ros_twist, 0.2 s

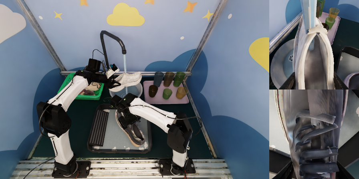R 213 -31 129, 0 -6 -100, 55 -84 5, 69. L 467 58 243, 31 -77 -56, -92 -40 3, 59. Camera -59 -40 794, 63 -3 -77, -2 -100 2

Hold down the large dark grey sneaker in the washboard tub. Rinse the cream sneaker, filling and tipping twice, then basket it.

right_twist: {linear: {x: 0.003, y: 0.000, z: -0.001}, angular: {x: 0.00, y: 0.00, z: 0.00}}
right_gripper: {position: 0.028}
left_twist: {linear: {x: 0.000, y: 0.000, z: 0.000}, angular: {x: 0.00, y: 0.00, z: 0.00}}
left_gripper: {position: 0.019}
